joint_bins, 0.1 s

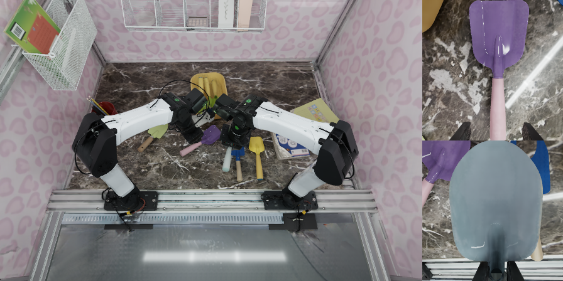R joints 50 87 71 -67 -6 64, 173 -75 130, -1 15 -99, -24 -96 -15, 18. L joints -44 94 70 -54 2 10, 237 64 96, 11 -17 -98, -82 -57 1, 45. Camera -185 -8 877, 46 0 -89, 0 -100 -1

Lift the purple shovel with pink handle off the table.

128 128 128 128 128 128 0 128 128 128 128 128 128 124
